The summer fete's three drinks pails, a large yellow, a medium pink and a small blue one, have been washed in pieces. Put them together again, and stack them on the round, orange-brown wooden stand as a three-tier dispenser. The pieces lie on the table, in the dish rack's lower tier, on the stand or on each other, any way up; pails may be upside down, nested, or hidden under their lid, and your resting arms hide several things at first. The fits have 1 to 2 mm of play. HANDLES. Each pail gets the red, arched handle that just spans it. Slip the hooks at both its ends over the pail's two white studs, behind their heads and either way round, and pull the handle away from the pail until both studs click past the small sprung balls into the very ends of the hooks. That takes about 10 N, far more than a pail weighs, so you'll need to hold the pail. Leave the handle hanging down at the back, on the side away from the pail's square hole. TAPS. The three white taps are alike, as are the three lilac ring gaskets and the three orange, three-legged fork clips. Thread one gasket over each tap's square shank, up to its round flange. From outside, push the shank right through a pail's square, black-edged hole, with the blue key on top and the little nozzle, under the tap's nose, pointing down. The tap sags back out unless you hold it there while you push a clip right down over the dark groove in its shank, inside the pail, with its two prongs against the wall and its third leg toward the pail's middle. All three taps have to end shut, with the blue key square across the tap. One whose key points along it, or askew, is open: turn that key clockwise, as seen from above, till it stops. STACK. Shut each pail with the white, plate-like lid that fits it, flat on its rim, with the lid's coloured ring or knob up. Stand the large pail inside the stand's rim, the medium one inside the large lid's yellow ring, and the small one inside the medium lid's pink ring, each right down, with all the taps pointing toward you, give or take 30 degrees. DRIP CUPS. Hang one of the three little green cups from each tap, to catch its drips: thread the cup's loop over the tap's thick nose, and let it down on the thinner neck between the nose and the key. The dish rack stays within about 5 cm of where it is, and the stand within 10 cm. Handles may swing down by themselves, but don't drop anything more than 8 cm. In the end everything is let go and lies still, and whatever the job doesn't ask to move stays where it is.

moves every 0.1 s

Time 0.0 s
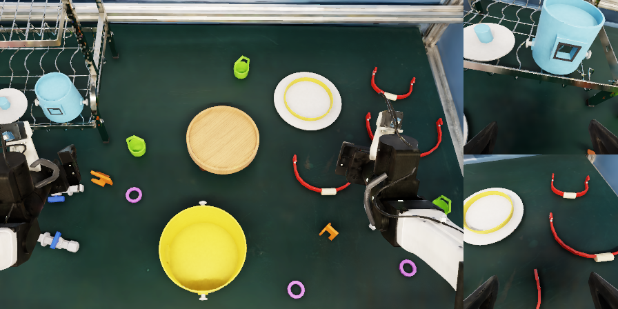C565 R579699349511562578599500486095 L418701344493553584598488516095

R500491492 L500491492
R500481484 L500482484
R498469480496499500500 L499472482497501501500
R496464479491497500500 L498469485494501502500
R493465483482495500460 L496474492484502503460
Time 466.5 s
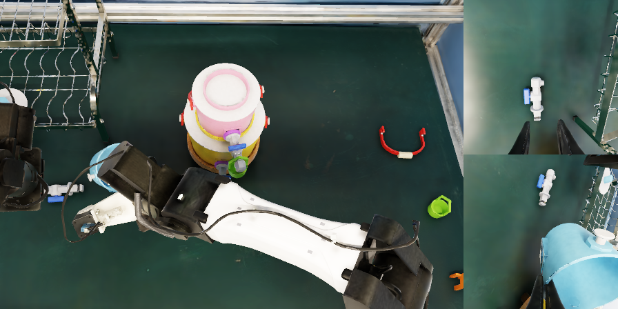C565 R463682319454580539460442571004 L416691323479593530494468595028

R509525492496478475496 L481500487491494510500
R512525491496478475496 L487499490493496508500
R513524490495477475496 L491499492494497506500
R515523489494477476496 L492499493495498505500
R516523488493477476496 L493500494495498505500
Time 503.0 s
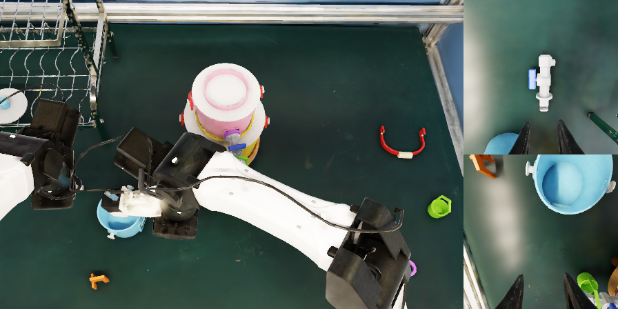C565 R484689307483598498504503600043 L429699325482596522492477597028

R536474509502505501500 L516512507501501497500
R539477506502505500500 L510512507
R546478506501506499500 L507514506
R539478506502505500500 L506515504
R539478504502505500500 L505514501
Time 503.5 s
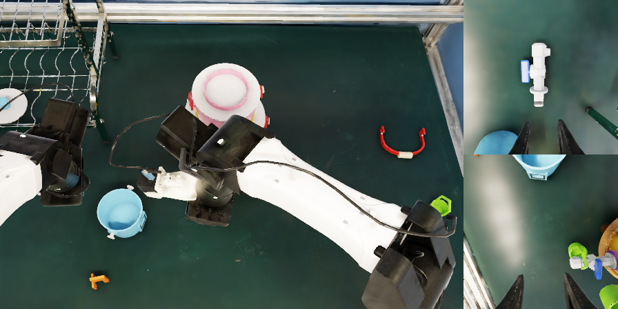C565 R496685311483599499512503599043 L431700328484596524492474596028

R542481501502505499500 L504512499
R549482500501506498500 L504511497
R541483500502505499500 L504511497
R540483497502505499500 L504511496
R542486494502506499500 L503510497
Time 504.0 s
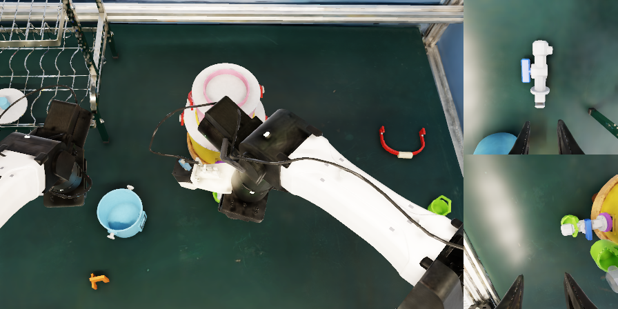C565 R511681312484599501521502598043 L432702328484596523492475597028

R549487493501507498500 L502506498
R541487495501506499500 L501502500
R540488492502505499500
R541491488501506498500
R548493485501507498500
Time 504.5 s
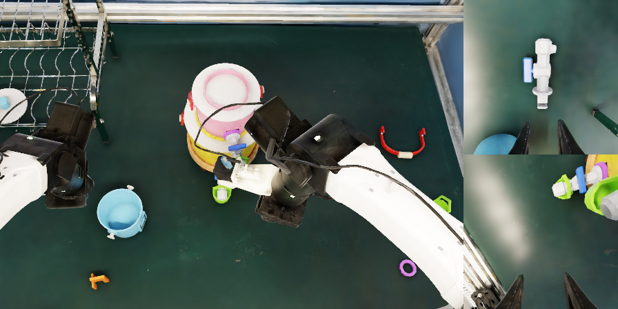C565 R527679310485599503531502595043 L432703328485596523491476597028

R538491489501506498500
R538494487501506498500
R539498485501507498500
R547501482500509497500
R537497486501507498500
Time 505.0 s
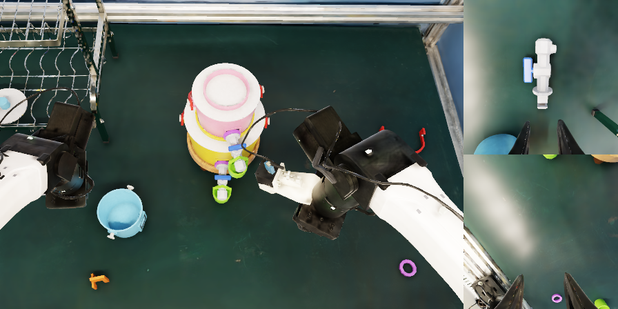C565 R541680307487599504541502591043 L432703328485596523491476597028

R536500487501508498500
R538505487500509498500
R545510485499512497500
R534505489501509498500
R533506491501510497500
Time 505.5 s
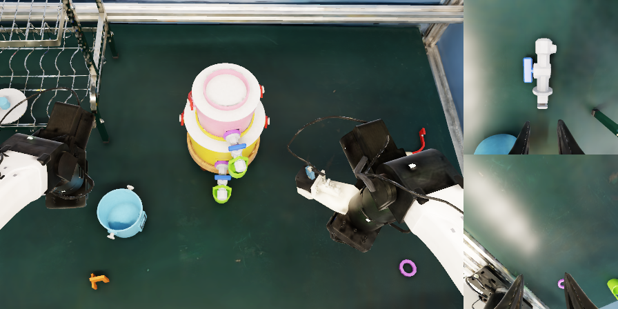C565 R557683303490599504556502583043 L432703328485596523491476597028

R535509492501511497500
R539512492500514497500
R540514493501515497500
R540514495501516497500
R535512496501514497500
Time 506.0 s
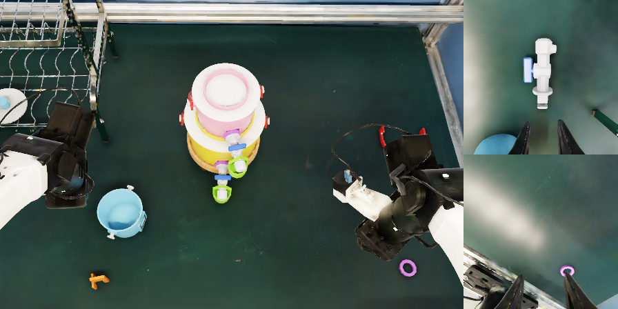C565 R572690300494600503574503568043 L432703328485596523491476597028

R535512496501514497500
R536514496501515497500
R533513495501514497500
R533514493500514497500
R532514491499514497500
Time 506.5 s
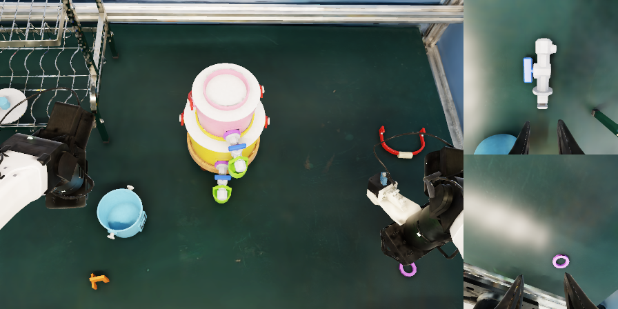C565 R584696299496600503586502551043 L432703328485596523491476597028

R531514490499514498500
R526513489499511498500
R521511490499509498500
R517509490499507498500
R514508491499506498500
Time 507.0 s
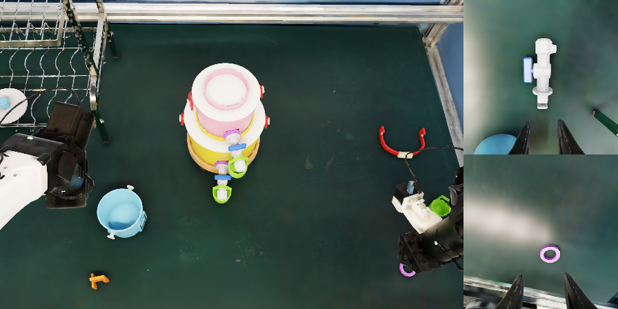C565 R595702295497600501594502533043 L432703328485596523491476597028

R512506492499505498500
R508504494
R506504495
R504505495
R504507494499501499500
